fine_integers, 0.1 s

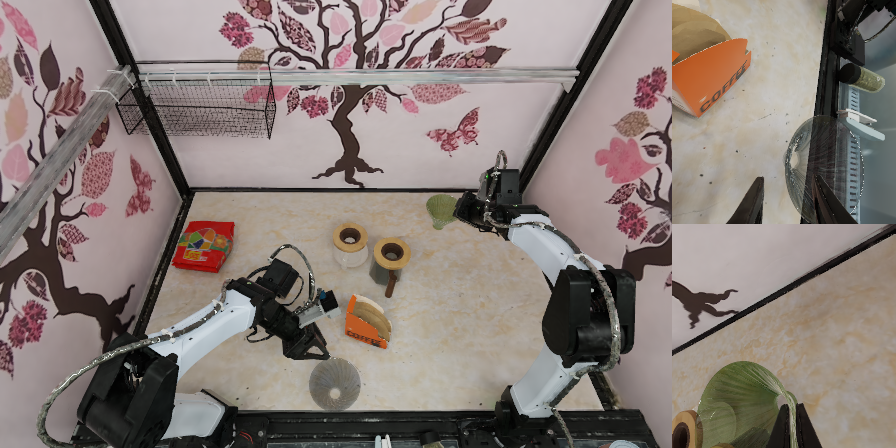R 486 -277 193, 72 15 -67, -21 -89 -42, 7. L 146 87 115, -21 -70 -69, -87 -19 45, 33. Camera -152 57 885, 65 0 -76, 0 -100 0
48641,-27666,19310,-25673,5160,-10627,654,14621,8749,11478,19516,-13090,3003,3251

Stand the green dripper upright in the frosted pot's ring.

48239,-23189,22332,-25331,3207,-10249,170,14622,8748,11475,19531,-13066,2990,3166
